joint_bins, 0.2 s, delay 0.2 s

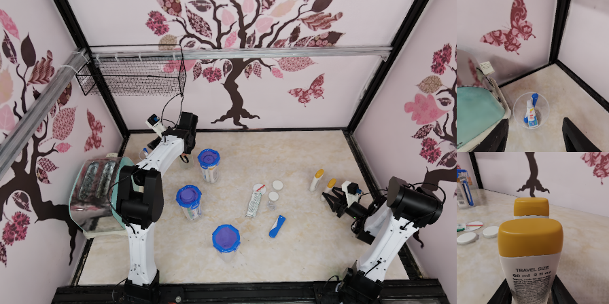R joints -32 124 25 80 -70 -18, 350 -340 54, 78 61 -11, 62 -78 1, 40. L joints -13 121 102 -40 -61 -54, 508 336 200, 45 79 -41, 87 -50 -2, 59. Camera -124 55 875, 64 0 -77, -2 -100 -1

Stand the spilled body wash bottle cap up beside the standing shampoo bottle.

128 128 127 128 128 130 221 128 128 128 128 128 128 167
